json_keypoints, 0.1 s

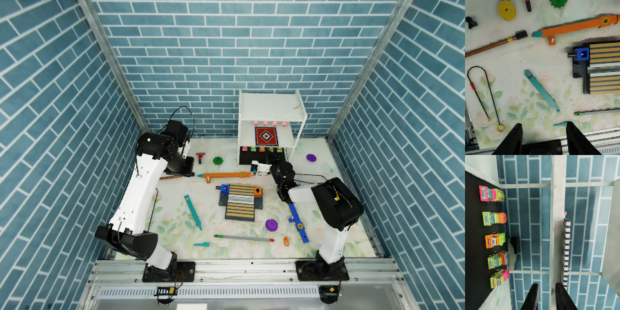R 483 -131 158, 98 20 -7, 7 2 100, 19. L 287 233 292, 30 -5 -95, -14 -99 0, 45. Camera -122 58 892, 63 -1 -78, -1 -100 0
{"right": {"points": [366.2, -154.9, 166.5, 482.2, -131.6, 138.5, 484.8, -130.8, 177.2]}, "left": {"points": [250.5, 239.0, 406.1, 282.1, 200.9, 292.0, 291.5, 265.6, 291.7]}}

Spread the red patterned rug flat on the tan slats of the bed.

{"right": {"points": [379.7, -153.2, 174.4, 496.9, -127.3, 155.6, 496.9, -127.2, 193.3]}, "left": {"points": [250.6, 238.9, 406.1, 282.1, 201.1, 291.9, 291.6, 265.5, 291.7]}}
